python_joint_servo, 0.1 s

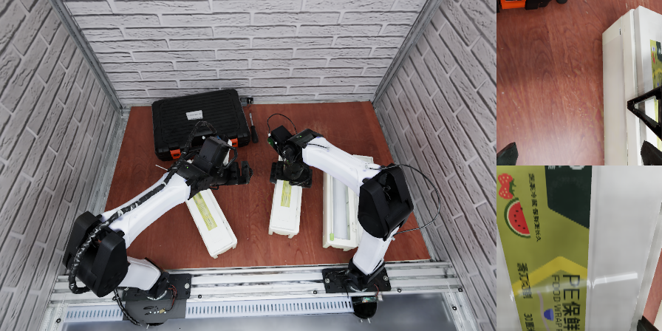R joints 33 106 84 -66 3 44, 301 -120 88, 5 -3 -100, -20 -98 2, 88. L joints -35 84 61 -28 8 -34, 308 58 149, 42 -47 -77, -18 -88 44, 97. Camera -98 44 878, 51 -3 -86, -4 -100 1
right.servo_j([0.581, 1.855, 1.467, -1.145, 0.058, 0.772])
right.gripper.move(0.088)
left.servo_j([-0.604, 1.460, 1.063, -0.483, 0.141, -0.587])
left.gripper.move(0.097)

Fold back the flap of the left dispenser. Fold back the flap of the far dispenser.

right.servo_j([0.579, 1.850, 1.453, -1.124, 0.051, 0.772])
right.gripper.move(0.047)
